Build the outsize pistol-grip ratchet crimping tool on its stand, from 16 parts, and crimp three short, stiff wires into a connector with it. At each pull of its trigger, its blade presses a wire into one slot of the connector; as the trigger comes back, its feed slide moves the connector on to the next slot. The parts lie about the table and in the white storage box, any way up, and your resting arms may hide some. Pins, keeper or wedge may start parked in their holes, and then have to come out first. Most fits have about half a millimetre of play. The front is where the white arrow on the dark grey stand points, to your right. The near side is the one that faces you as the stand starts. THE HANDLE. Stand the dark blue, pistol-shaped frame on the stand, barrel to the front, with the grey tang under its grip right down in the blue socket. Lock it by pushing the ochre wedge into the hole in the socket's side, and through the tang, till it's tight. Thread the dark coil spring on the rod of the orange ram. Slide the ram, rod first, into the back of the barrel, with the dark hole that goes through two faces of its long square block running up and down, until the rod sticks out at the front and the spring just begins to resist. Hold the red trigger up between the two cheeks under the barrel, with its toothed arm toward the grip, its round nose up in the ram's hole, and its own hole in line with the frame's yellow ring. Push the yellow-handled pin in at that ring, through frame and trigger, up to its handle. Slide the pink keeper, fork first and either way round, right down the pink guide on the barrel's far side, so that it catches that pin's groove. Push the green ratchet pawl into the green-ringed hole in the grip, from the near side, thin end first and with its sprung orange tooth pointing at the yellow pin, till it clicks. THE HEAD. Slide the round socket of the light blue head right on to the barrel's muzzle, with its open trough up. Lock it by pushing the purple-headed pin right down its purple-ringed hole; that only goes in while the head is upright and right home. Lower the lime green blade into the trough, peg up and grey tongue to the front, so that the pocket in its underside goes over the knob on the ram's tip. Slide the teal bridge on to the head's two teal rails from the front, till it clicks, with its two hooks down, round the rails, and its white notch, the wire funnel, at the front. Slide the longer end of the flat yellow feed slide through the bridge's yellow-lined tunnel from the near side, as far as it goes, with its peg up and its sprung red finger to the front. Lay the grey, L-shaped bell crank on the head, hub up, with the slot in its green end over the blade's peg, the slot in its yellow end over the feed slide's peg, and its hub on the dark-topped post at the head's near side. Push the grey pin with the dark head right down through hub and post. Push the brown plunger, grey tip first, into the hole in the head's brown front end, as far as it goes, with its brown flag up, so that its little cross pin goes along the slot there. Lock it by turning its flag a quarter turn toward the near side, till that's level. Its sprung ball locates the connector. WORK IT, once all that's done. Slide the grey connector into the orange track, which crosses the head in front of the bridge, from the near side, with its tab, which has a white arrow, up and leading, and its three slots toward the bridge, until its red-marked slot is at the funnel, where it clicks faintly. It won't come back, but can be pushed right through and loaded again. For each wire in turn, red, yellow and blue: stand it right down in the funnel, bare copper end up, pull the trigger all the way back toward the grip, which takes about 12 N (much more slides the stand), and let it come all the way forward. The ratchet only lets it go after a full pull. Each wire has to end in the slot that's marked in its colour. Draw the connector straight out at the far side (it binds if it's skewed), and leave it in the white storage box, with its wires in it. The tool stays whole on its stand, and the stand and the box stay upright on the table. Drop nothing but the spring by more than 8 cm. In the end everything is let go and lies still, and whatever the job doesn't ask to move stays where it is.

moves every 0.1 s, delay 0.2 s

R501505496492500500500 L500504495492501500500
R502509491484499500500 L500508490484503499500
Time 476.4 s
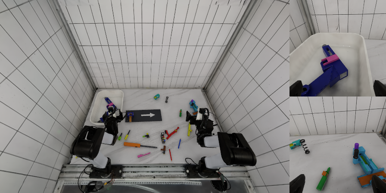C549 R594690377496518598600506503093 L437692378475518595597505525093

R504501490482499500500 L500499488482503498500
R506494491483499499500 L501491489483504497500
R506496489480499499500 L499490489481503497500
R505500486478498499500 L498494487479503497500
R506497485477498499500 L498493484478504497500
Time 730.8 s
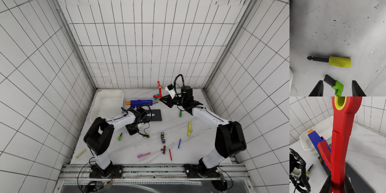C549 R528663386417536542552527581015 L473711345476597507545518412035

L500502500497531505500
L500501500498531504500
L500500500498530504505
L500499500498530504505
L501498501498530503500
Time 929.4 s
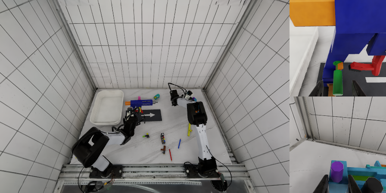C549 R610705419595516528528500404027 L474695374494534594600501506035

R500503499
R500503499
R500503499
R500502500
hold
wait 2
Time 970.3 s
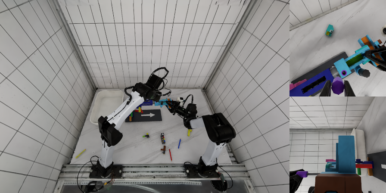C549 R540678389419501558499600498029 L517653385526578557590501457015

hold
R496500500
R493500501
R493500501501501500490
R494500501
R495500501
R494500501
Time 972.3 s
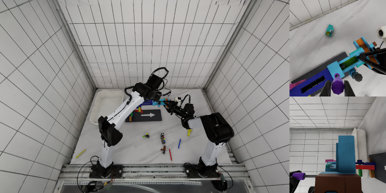C549 R536677389419500559499600499029 L517653385526578557590501457015

R499501499
L500502501501499499490
L500505503
L500508503
L498508502
L497505502501498499490
L497499501
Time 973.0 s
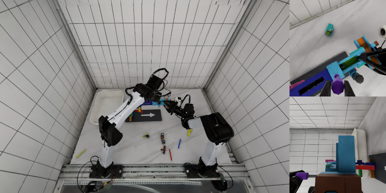C549 R536677389419500559499600500029 L518657385525579556590502457015

L498496499
L498495499
L498495499
L499495499
L499494499
L499493500502500497490
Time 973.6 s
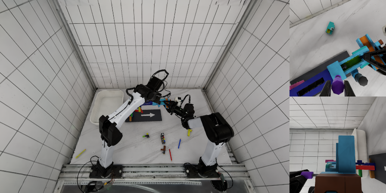C549 R536677389419500559499600500029 L517659385524579556591503458015

L499490499502500497490
L499490499
L500493500
L500497500
hold
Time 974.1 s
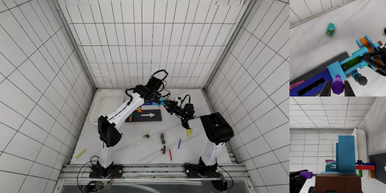C549 R536677389419500559499600500029 L517656386526577559591501459015

L500503499
L500502499
L500503499
L500502499
L500502499
L500502499
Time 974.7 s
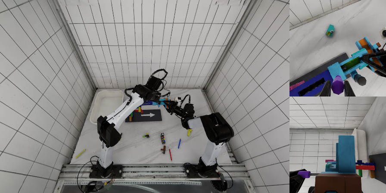C549 R536677389419500559499600500029 L517656386526577559591501459015

L500502499
hold
hold
hold
hold
hold
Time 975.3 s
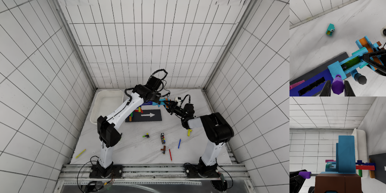C549 R536677389419500559499600500029 L517656385526577558591501459015

L501501501
L501503500
L501505499
L501505499
L501505499
L502505499
L503505499
L501503500
L500500501
hold
L500499500
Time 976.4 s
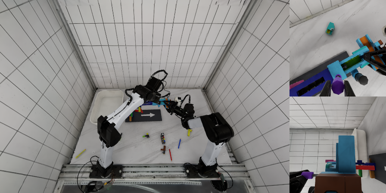C549 R536677389419500559499600500029 L517658385525578557591501459015

L500500499
L501501499
hold
L500495499
L500494499
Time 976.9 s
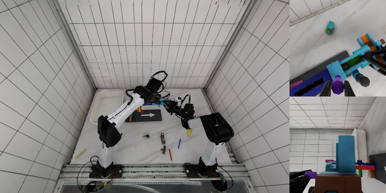C549 R536677389419500559499600500029 L517660385525578557591501459015

L500494499
L500494499
L500495499
L500497499
hold
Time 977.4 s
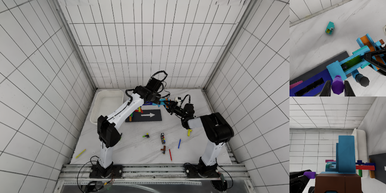C549 R536677389419500559499600500029 L517659385525578558591501459015

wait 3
L500502500
L500503501
L500504501499501501490
L500504501
L501504501
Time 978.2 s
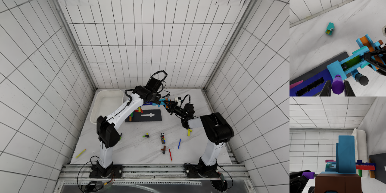C549 R536677389419500559499600500029 L517659385526577558591501459015

L501505501
L501506501
L502508502
L502508502
L502508502
L501509501
L500509501
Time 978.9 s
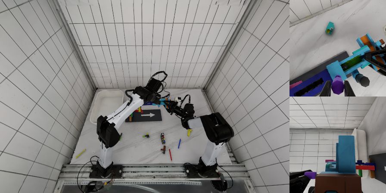C549 R536677389419500559499600500029 L517661385525578557591501459015

L501505501
hold
L500497500
L500497500
L500497500
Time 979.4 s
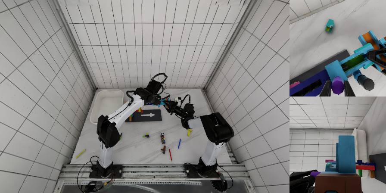C549 R536677389419500559499600500029 L517663385525579557591501459015

L500497501
L500497501
L500498501
L500498501
L500498501
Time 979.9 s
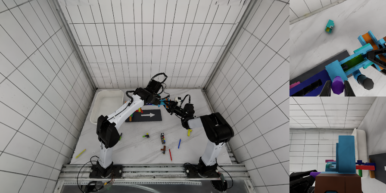C549 R536677389419500559499600500029 L517663385525578557591501458015

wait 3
L500498501
hold
hold
L500502501
L501505501
L501508502
L501510501
L501512501
L501514501
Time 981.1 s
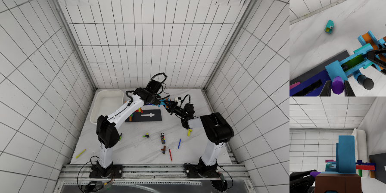C549 R536677389419500559499600500029 L517663385526578557591501458015

L500516501
L500513501
L500509501
L500506500
L500506500
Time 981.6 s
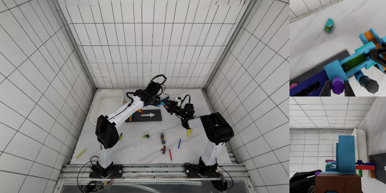C549 R536677389419500559499600500029 L517666385526578557591501458015

L500506500
L500506500
L500505500
L500504500
L501504500
L500503500
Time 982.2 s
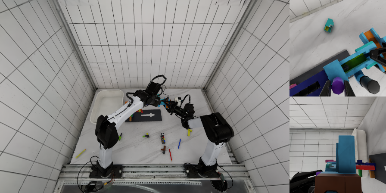C549 R536677389419500559499600500029 L517667385526578557591501458015

L501503500
L501503500
L501503500
L501503500
L501503500
L501503500
L501503500
L501503500
L500504500
L500506500
L500506500
L500505500
L500505500
L500505500
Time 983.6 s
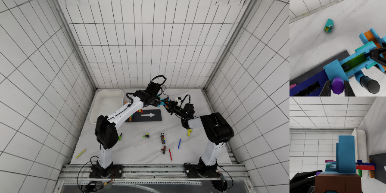C549 R536677389419500559500600499029 L517667385526577558591501458015

L500505500
L500505500
L500505500
L500505500
L500505500
L500505500
L500505500
L500505500
L500505500
L500505500
R500500500 L500505500
R500500500500500500520 L500505500
R500500500500500500520 L500505500
R500500500500500500518 L500505500
R509496507502505501500 L499504500
R514494511503507501500 L499504500
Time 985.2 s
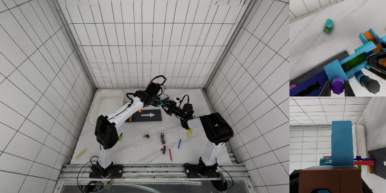C549 R532679385415502553501600497048 L517667385527577558591500458015

R513494511503507501500 L499504500
R511494510503506501500 L499504500
R507495507503504501500 L499503500
R503496504502502501500 L499503500
R501497502 L499503500
